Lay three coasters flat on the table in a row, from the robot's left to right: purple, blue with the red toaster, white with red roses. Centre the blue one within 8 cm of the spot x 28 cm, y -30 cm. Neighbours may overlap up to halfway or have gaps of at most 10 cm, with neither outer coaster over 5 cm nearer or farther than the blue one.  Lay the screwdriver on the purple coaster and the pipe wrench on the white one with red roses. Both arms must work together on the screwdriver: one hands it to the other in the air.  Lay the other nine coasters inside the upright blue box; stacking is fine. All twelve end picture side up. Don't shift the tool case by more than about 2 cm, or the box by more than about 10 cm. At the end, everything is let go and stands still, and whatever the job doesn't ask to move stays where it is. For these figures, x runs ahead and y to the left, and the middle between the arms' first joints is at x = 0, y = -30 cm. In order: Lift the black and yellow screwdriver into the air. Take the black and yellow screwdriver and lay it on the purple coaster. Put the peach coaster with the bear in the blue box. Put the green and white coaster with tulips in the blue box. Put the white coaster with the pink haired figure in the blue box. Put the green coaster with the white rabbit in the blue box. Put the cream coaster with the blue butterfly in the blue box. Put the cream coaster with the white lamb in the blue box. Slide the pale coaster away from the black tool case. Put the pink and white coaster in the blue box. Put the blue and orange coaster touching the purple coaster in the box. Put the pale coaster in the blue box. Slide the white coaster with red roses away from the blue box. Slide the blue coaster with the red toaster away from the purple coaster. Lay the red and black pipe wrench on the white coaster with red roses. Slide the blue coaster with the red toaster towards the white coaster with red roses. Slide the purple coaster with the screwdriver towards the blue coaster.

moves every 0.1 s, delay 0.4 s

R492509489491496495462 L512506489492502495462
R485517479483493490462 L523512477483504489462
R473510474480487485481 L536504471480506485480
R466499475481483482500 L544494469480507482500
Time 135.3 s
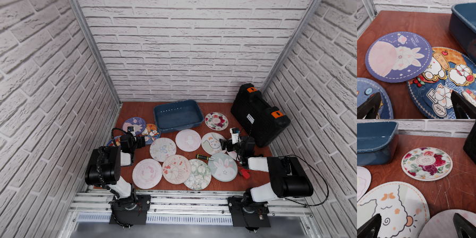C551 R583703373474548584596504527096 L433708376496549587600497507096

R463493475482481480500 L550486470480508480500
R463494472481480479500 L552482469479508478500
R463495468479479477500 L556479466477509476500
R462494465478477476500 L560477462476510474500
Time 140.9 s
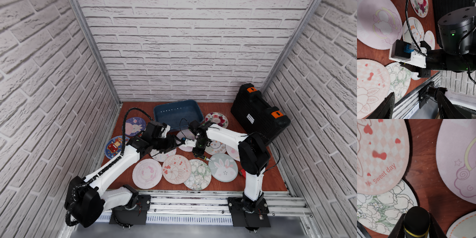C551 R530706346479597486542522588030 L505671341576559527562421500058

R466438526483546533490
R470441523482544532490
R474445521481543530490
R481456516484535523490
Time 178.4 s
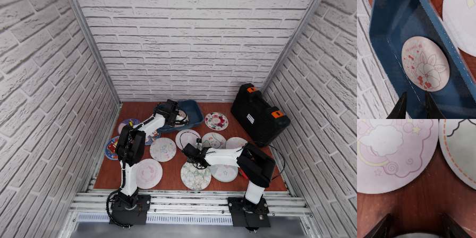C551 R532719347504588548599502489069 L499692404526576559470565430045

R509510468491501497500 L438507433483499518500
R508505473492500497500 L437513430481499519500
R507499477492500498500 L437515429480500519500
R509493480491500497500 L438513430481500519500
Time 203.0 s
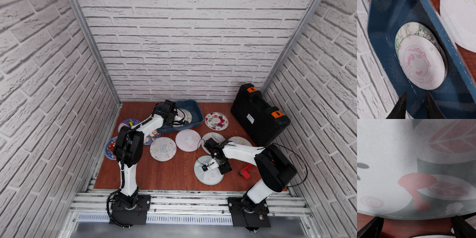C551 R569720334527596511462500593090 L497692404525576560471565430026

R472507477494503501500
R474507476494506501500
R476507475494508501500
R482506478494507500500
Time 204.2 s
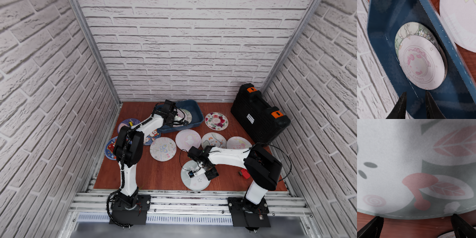C551 R550719327523596513460497592090 L497692404525576560471565430026

R480476490515511511460
R465481474526516518460
R456482464535521525476
R450487455539523526486
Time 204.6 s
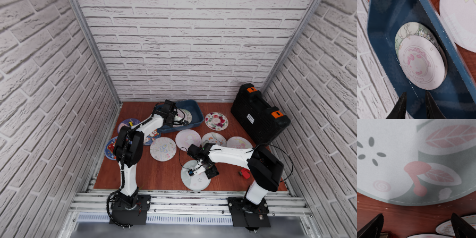C551 R548711327522597514462495593071 L497692404525576560471565430026

R448492455541526526500
R452506459536525521500
R456517462531523516500
R468517475521518512500
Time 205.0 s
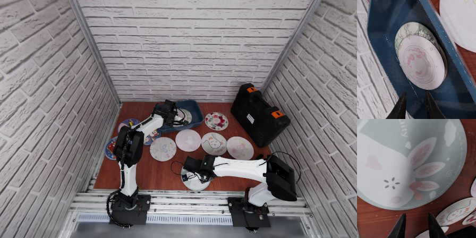C551 R534705314504592540473462589028 L497692404525576560471565430027

R481515485512513509500
R497505497507509504500
R502500503506506501500
R503498504505503499500
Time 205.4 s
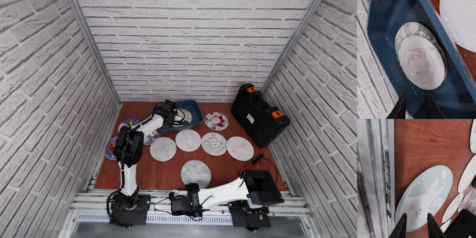C551 R517712297498577564493436576028 L497692404525576560471565430027

R504498505505502498500
R504499505505501497500
R505499505505501497500
R504500503504500497500
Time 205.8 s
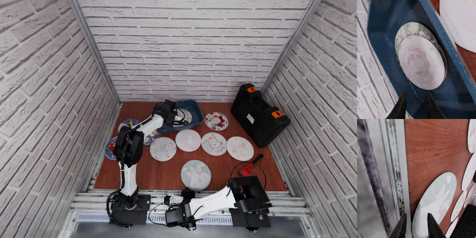C551 R515714295498575566502434575028 L497692404525576560471565430027

R503499502502500498500
hold
hold
hold
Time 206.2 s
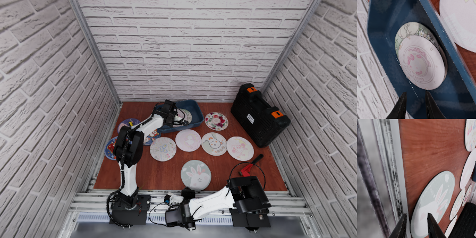C551 R516714296500573568502432573028 L497692404525576560471565430027

hold
hold
R489496500490496506540
R479492500480493512540
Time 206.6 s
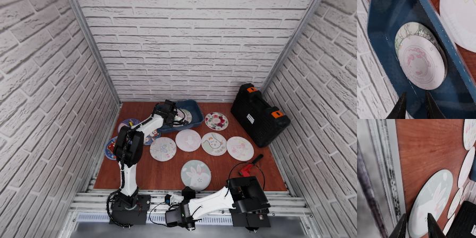C551 R517713297501572569501431572028 L497692404525576560471565430027

R469482509469489522523
R463473519463487531500
R464476524463485533500
R464483521466483532500
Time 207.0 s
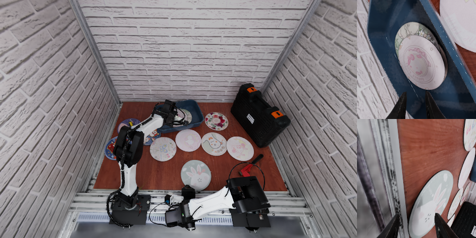C551 R515713297498575566501434576067 L497692404525576560471565430027

R464493516469481531500
R465496515472481531500
R469502518476484530500
R471506523480487529500
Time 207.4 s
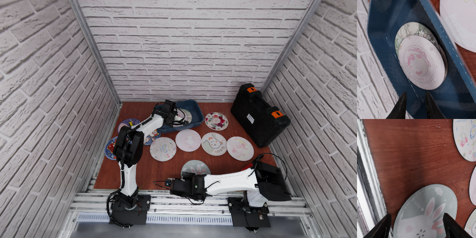C551 R511706309475589538515465592069 L497692404525576560471565430027

R479515516488490520500
R487519509494493512500
R489512500498494509500
R489508497500494508500
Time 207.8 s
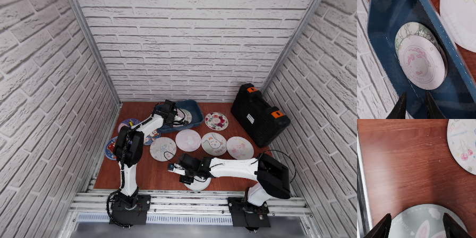C551 R506710320454588514516492598069 L497692404525576560471565430027

R490506497500495508500
R492506497500495507500
R492505497500495507500
R492503497500495506500
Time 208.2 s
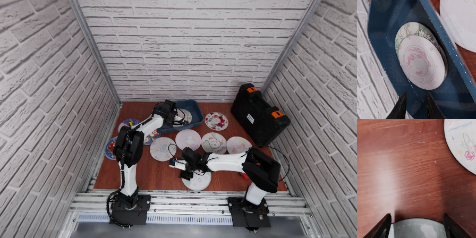C551 R506717323451587509515498599069 L497692404525576560471565430027

R493504496499495506500
R496506495499495504500
R497506495499496504500
R499506494499496503500
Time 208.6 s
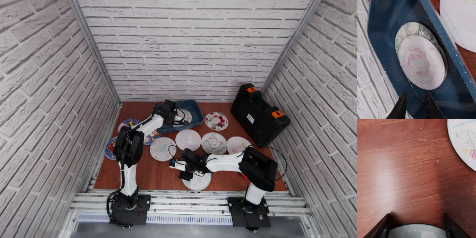C551 R505719323450586509515498599069 L497692404525576560471565430027

R500507494498496502500
R501507494498496502500
R501506494498496502500
R501506494498496502500
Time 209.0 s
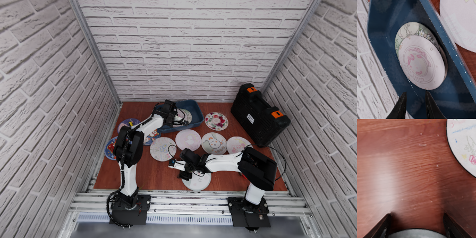C551 R504719323448585509514498599069 L497692404525576560471565430027

R501506494498496501500
R502506495499497500500
R504506496
R505506497
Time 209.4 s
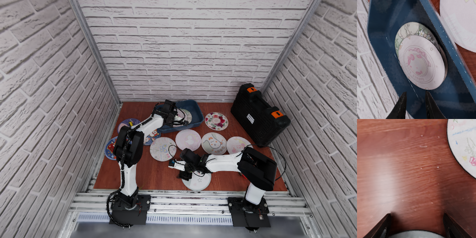C551 R504719323446584509513498599069 L497692404525576560471565430027

R505506497499500497500
R506506498499501497500
R506506498499501496500
R518512495497501492500
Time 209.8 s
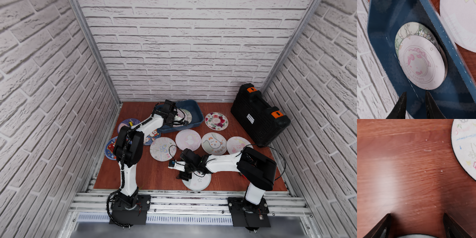C551 R503719322443582507511499599069 L497692404525576560471565430027

R530517492496502488500
R534516491496501489500
R536514489496501490500
R541514489496501489500
R544514490497501488500
R548514490497501487500
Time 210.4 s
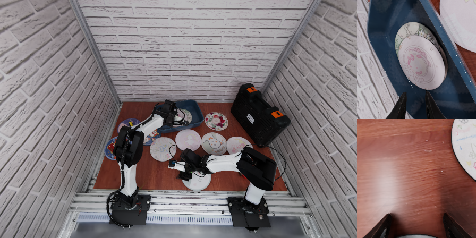C551 R504719322443582506510500599069 L497692404525576560471565430027

R551514490497502486500
R549514490497502486500
R546514491497502486500
R544513491497502487500
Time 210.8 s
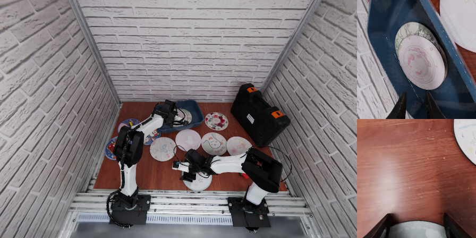C551 R510719320443582505509500600069 L497692404525576560471565430027

R543513492497502487500
R541512492497502487500
R537510493497502488500
R529505494498502490500
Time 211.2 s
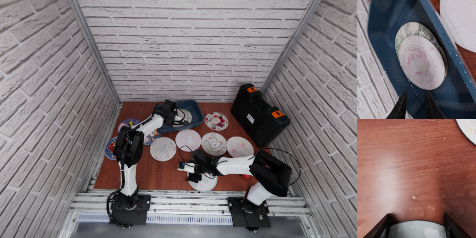C551 R518719320444583505509500600069 L497692404525576560471565430027

R523499496499502492500
R520495495498502492500
R518490495497503492500
R516480499499504492500
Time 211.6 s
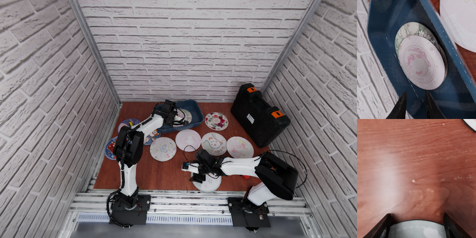C551 R523719319446584505509500600069 L497692404525576560471565430027

R513470504501505493500
R513468508508507490460
R511467512515509487460
R512470508522510480477
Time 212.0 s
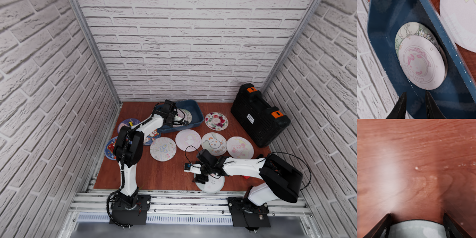C551 R528719317453588502509502600069 L497692404525576560471565430027

R514472503526510475500
R514470499530511474500
R515468498533512475500
R511471493537512479500
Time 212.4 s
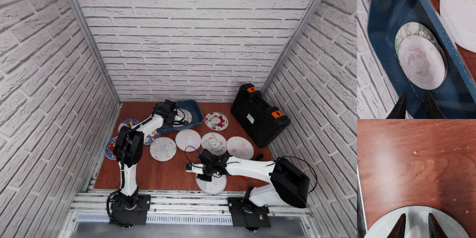C551 R533714316467594511511493599029 L497692404525576560471565430027

R508473489540511484500
R505486479540508493500
R501496471540505502500
R501504477528504505500
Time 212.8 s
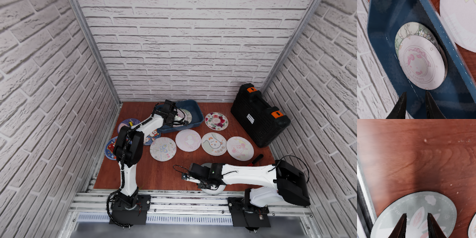C551 R534710310494593536503464593028 L497692404525576560471565430027

R503507486517504505500
R501497500509506507500
R497490504507505508500
R495487504506503508500
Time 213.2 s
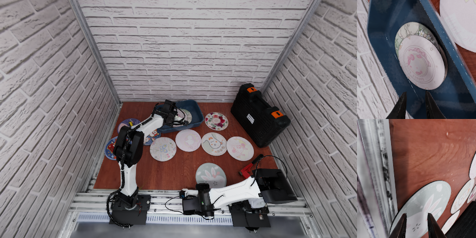C551 R535714296502577564491436577028 L497692404525576560471565430027

R495487504505502506500
R495488504505501505500
R495488504505501505500
R495489503504501505500
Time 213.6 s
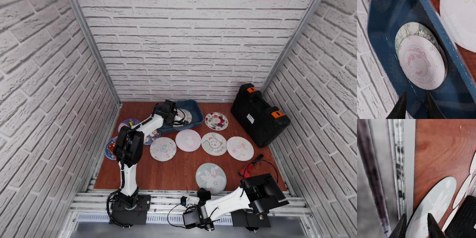C551 R537717296504574567496433574028 L497692404525576560471565430027

R496490502503500504500
R495492501501500503500
R496494500
R496497499
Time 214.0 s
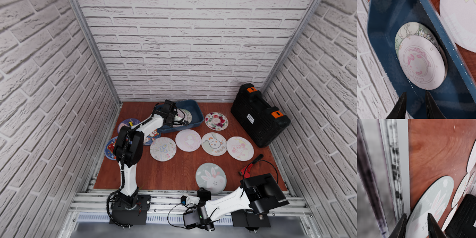C551 R537716296503572569498431572028 L497692404525576560471565430027

R498499499
hold
hold
hold
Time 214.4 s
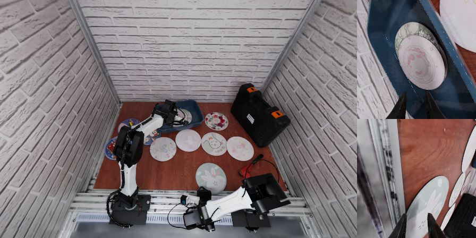C551 R536714297502571571499429571028 L497692404525576560471565430027

R493500499499500502500 L496494498498492495540
R486500499499500504500 L491488496497483491540
R484509498499500504500 L485484492496470483540
R486519497499500503500 L481479488496459477524
R496525500 L477480483496453473515
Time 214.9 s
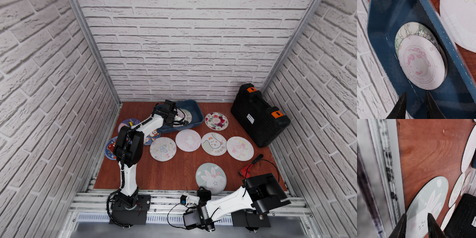C551 R536714297501571571500429571028 L497692404525576560471565429045

R504526503 L475484481495450471500
R519520504500500499500 L476490479494450471500
R532518504 L477495477493450471500
R537513504 L478496476494450471500
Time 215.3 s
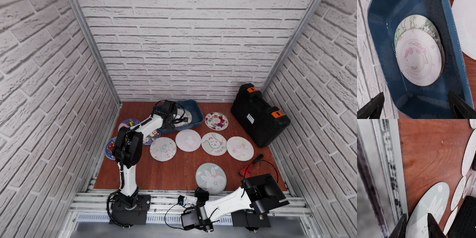C551 R532716296499572570502430572028 L492690402518576562506562422089

R536510501499501500500 L478494477495449470500
R532510500 L480500480497450469500
R531510500 L481507483498450468500
R531510502497501499500 L481528484497451468500
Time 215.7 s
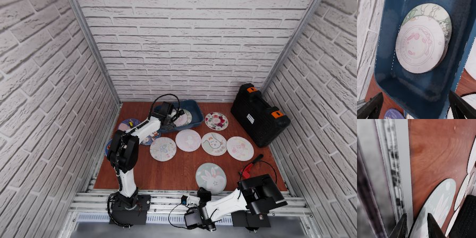C551 R540719298500570572501428570028 L487689397509577563556548433090

R530509504498501498500 L482542486498451468500
R523505502499502497491 L482550488498456473500
R517501500502502497491 L484555489498462478500
R515488500506501496477 L486546494499473486500
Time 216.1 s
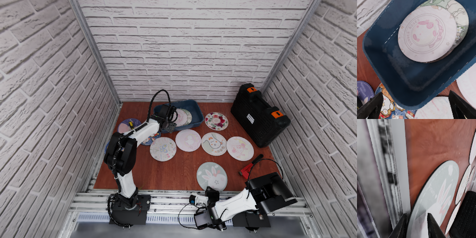C551 R549720299499569572501428569028 L482694392502580560591523466090

R515476502511501494481 L488546490496484492500
R512463506517500494488 L490539489494491497500
R511457508519501495490 L494520495499495499500
R508451511521500495493 L496510499501497499500
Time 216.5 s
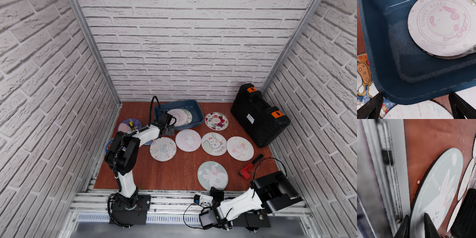C551 R553720299499569573501427569013 L479706389499580559600500501090

R505445514522499496495 L495512498
R502442524521498496500 L494515495
R500441531519497497500 L493516494
R501445539516498498500 L493514493
